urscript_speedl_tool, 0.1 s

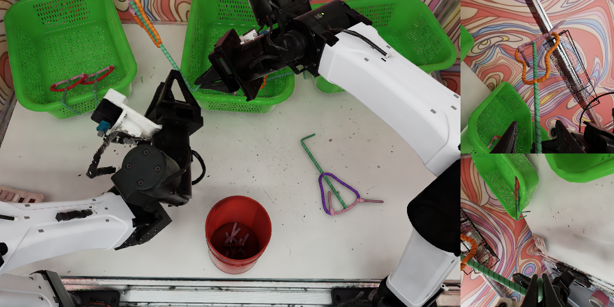R -33 455 373, -77 63 9, 55 73 -40, 5. L -87 431 347, -8 -15 99, 52 -85 -9, 38. Camera 690, 3 89 45, 100 -3 0

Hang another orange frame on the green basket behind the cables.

speedl(in_tool([0.000, 0.000, 0.000, 0.00, 0.00, 0.00]), a=5) # right
rq_move(246) # right
speedl(in_tool([0.000, 0.003, 0.002, 0.00, 0.00, 0.00]), a=5) # left
rq_move(148) # left
